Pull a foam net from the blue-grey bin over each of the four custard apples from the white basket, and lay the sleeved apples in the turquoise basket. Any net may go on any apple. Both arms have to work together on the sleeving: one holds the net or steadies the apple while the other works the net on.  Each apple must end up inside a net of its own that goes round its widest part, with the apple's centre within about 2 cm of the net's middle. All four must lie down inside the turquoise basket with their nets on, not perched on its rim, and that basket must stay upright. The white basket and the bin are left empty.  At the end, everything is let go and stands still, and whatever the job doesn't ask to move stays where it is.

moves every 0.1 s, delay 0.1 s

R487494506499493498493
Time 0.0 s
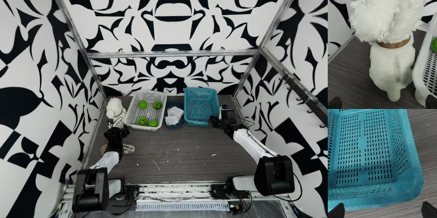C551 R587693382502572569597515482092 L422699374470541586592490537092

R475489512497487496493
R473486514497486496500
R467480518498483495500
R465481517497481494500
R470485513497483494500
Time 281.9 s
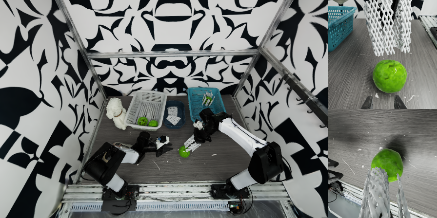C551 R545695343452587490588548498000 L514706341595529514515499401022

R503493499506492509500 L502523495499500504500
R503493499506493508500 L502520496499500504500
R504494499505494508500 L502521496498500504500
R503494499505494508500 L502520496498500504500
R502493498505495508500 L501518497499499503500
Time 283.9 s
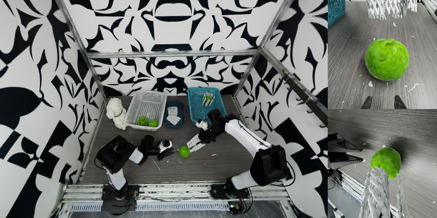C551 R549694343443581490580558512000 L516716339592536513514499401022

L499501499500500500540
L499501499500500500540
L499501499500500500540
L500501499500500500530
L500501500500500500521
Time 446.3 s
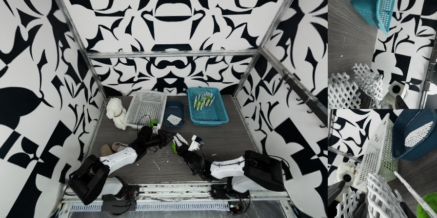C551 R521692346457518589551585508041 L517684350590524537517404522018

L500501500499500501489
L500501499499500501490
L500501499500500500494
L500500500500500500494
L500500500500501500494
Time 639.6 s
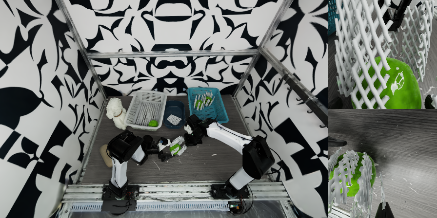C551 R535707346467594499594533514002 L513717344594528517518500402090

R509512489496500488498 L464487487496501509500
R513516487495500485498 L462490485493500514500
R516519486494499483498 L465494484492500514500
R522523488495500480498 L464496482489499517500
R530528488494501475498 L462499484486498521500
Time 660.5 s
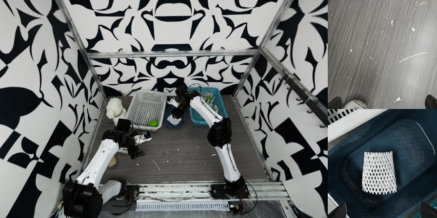C551 R524698402477594524561495579088 L469695336546587516534500406091

R496523499494500499500
R497525499494500499500
R499525497493500498500
R499522496493500499500
R499519496494500499500
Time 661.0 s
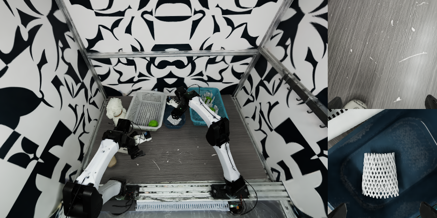C551 R523701403477595522561496579088 L469695336546587516534500406091

R499517496495500499500
R499515497496500499500
R499515497496500499500
R499515497496500499500
R499514497496500499500
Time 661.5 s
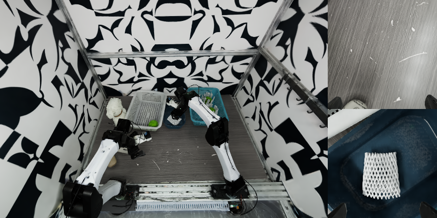C551 R523704402478596520561498579088 L469695336546587516534500406091

R499510498497500500500
R499504499
hold
R500497500
R500497500
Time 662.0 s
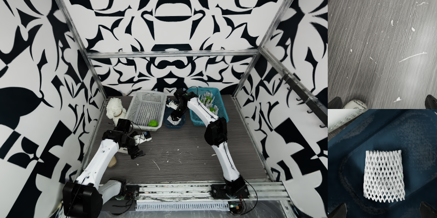C551 R523706402478596517561500579088 L469695336546587516534500406091

R500498501
R500498501
R501498501
R500498500
R500498500
R500498500
R500498500
R500505501502501502460
R499512501504502505460
R498515501505502507463
R494506506508502509484
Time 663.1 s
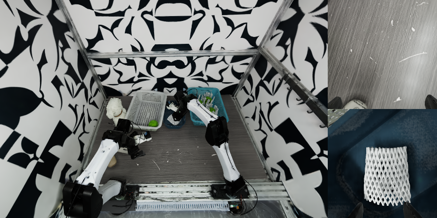C551 R524715399477596514562503579039 L469695336546587516534500406091

R491496512511502510492
R493489513510502508500
R495489511509502507500
R496491510508502507500
R498496506506502506500
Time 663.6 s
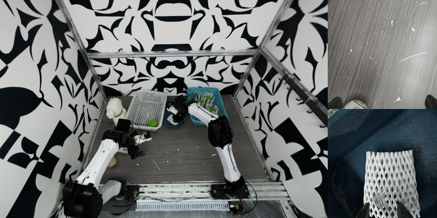C551 R522717400471593521563502578035 L469695336546587516534500406091

R498497506506502506500
R499496507506502506500
R499492507505501505500
R499488507505501504500
R500487506504501503500
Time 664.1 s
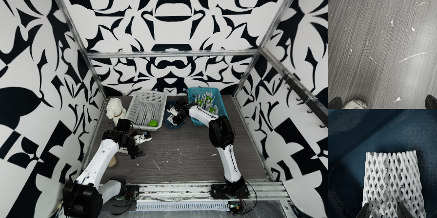C551 R521720401468592524564502577035 L469695336546587516534500406091

R501488504504501502500
R501489503503500502500
R502489502503500501500
R501490503
R501494502
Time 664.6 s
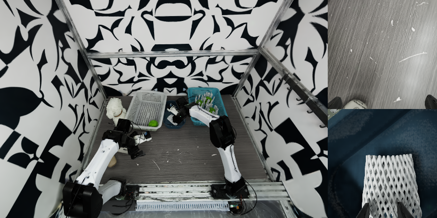C551 R521717402466590527564501577035 L469695336546587516534500406091

hold
R501502500
R501503499
R501502499
R501502500
hold
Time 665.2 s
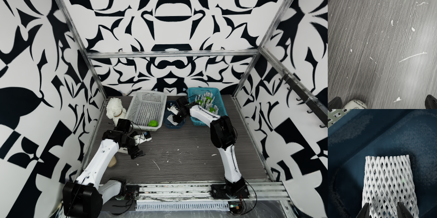C551 R521717402466590527564501577035 L469695336546587516534500406091

hold
R501505501
R500508502
R500510502
R500512502
R501516502
R501517502
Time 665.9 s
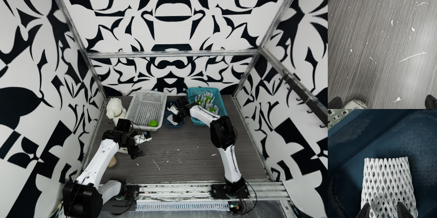C551 R521717402465590528564501577035 L469695336546587516534500406091

R501519501
R501520501
R501521500
R501520499497500499500
R501520498497500498500
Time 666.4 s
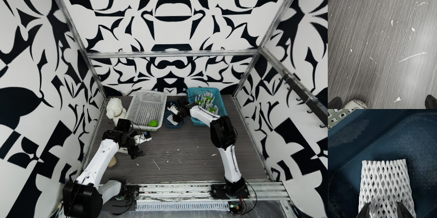C551 R521717403465589530564500577035 L469695336546587516534500406091

R501520498496500498500
R501520498496500498500
R501520498496500498500
R501518498497500499500
R501510499
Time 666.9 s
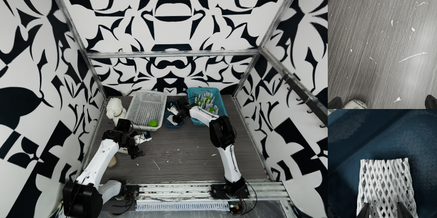C551 R521721403466590527564501576035 L469695336546587516534500406091

R500503500
R500503499
R500503499
R500503499
R500503498
R500503498
R501502498
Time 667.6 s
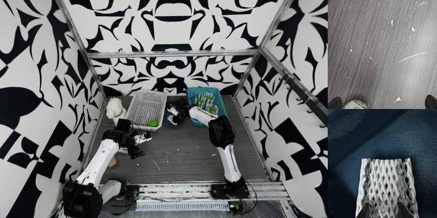C551 R521721403465589528564501577035 L469695336546587516534500406091

R501502498
R501502498
R501502498
R502502498499500499495
R501502498499500499495
R501502498499500499492
R501501498499500499492
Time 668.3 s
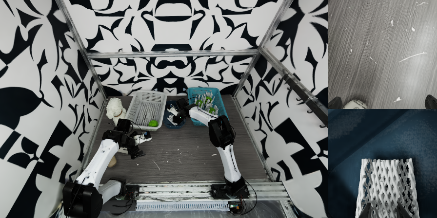C551 R521722403466590527564501577028 L469695336546587516534500406091

R501499499500500499492
R500498500500500500492
R500497501501500500492
R500497501501500500492
R500497501501500500495
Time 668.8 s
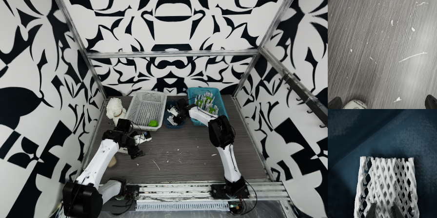C551 R521722403466590526564502577019 L469695336546587516534500406091

R500498501501500500495
R500498501501500500506
R500497501
R500497501
R500497501
R500498501
R499498501
R500498501
R500498501
R500498501
R499498501
R499498501
R499498501
R499498501
R500489500
R501480499
R503469497
R504458495
R504444494
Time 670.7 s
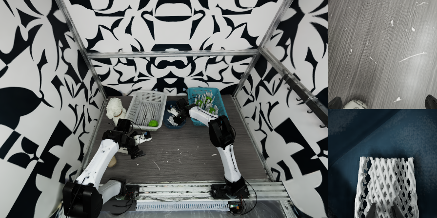C551 R522720401468591525564502577019 L469695336546587516534500406091

R504435493502500502500
R505431491503500502500
R507431488
R506449490
R504467493
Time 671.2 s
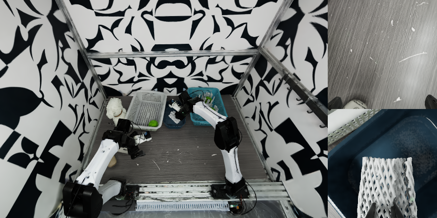C551 R524700398467590527564501577019 L469695336546587516534500406091

R502483496
R501490498
R500488501
R499488502
R499487503
